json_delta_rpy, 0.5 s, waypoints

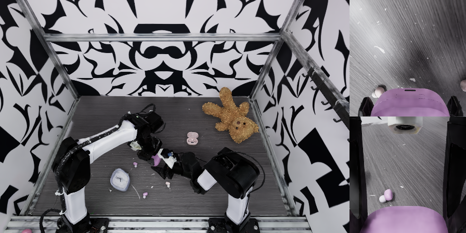R 259 13 81, 40 88 -26, 91 -42 -1, 73. L 265 24 104, -11 -23 -97, 90 -43 0, 59. Camera -116 -61 891, 62 -1 -78, 0 -100 1

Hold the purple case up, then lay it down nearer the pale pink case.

{"right": {"position": {"x": -0.2, "y": -0.2, "z": -1.3}, "rotation": {"roll": -0.2, "pitch": 0.4, "yaw": 0.0}, "grip": 0.53}, "left": {"rotation": {"roll": 0.1, "pitch": 0.1, "yaw": 0.0}, "grip": 0.57}}
